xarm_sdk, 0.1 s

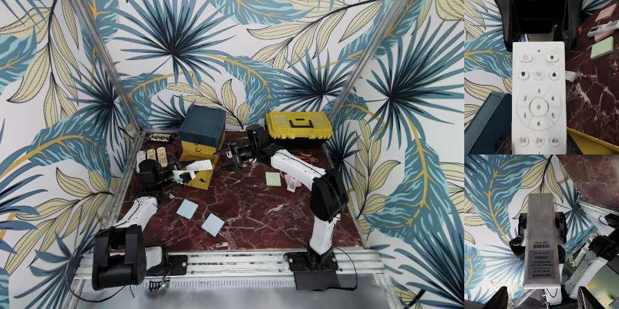R 329 83 262, -20 95 -22, -64 -30 -71, 62. L 329 182 223, 54 -83 -14, -63 -29 -72, 40. Camera -113 76 901, 60 -6 -80, -3 -100 5
right.set_servo_cartesian([329.1, 83.4, 261.5, -107.0, 42.0, 0.5])
right.set_gripper_position(557)
left.set_servo_cartesian([329.5, 181.7, 223.1, -100.6, -42.6, -139.4])
left.set_gripper_position(364)

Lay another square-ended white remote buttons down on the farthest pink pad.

right.set_servo_cartesian([329.5, 83.5, 262.0, -106.7, 41.9, 0.7])
right.set_gripper_position(560)
left.set_servo_cartesian([328.4, 180.6, 225.2, -100.2, -42.0, -140.1])
left.set_gripper_position(0)
